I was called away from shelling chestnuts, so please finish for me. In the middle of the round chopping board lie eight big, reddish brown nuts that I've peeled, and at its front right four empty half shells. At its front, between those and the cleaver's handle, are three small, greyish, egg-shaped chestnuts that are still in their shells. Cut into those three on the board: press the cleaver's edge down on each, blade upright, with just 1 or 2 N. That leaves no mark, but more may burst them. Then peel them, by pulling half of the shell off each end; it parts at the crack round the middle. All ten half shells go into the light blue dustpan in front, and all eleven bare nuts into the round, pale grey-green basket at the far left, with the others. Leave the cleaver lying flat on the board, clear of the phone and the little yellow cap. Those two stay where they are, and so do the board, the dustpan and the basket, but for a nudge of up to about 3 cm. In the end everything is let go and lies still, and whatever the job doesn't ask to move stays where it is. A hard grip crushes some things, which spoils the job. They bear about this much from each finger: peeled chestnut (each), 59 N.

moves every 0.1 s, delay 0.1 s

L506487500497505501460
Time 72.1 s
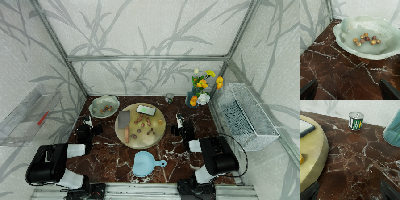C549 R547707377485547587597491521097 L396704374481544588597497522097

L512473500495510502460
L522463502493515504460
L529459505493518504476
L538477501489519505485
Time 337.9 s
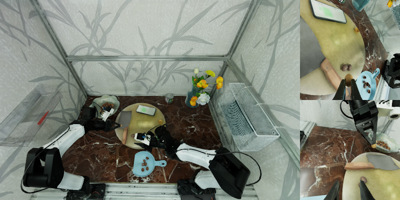C549 R477684335412538527521480596035 L447685362578555529561439449009

R501531522480519478500 L470516525497496516500
R501531519480519478500 L470516525497496516500
R501531518480519478500 L469516526497496516500
R502530518480519478500 L469516526497495516500
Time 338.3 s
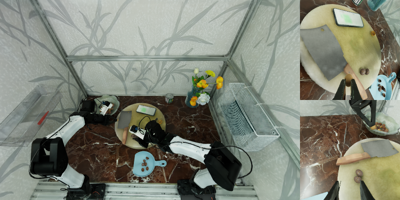C549 R474687342423555533533489594035 L441686372569564533571450450009

R503530517481519478500 L468516526496495516500
R505531515481519478500 L468516525496495516500
R506533512481519478500 L468516526496495516500
R507534509481519478500 L467517525496495516500
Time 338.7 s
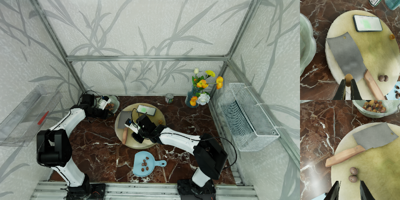C549 R471691349440572535547497588035 L433688384557573538580463452009

R508534507481519478500 L468517525496495515500
R511535501486514483500 L467518525496495515500
R513536497490509488500 L466518525496494515500
R514530493493505491500 L466518525496494516500
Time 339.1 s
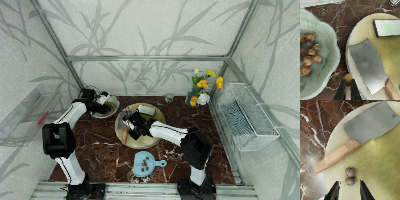C549 R470698353457584532560501580035 L424690398541580543587479456009

R510523493495503494500 L466518525496494516500
R509521494496502494500 L467522524495494516500
R509520494496502494500 L467527522495494516500
R508519494496501494500 L473538511495494516500
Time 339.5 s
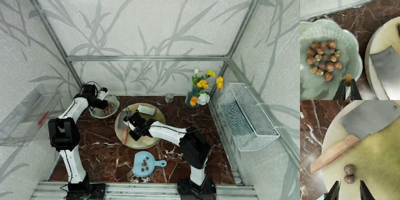C549 R471699353458585531561501579035 L417692408528584547591492460009

R508519494496501494500 L480544501495494515500
R507517494497501495500 L487538495495496511500
R505512495498500496500 L491529495496497507500
R502505497 L496520496497499504500
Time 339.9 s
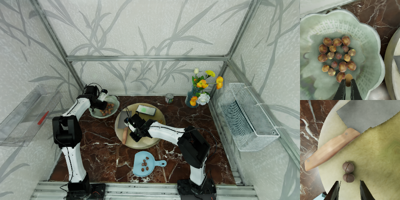C549 R473704352462588529562501578035 L410700411513587548594505466009

L499517494496500502500
R500498501 L500517492495500501500
R499498501 L501518491495501500500
R499498501 L501518491495501500500
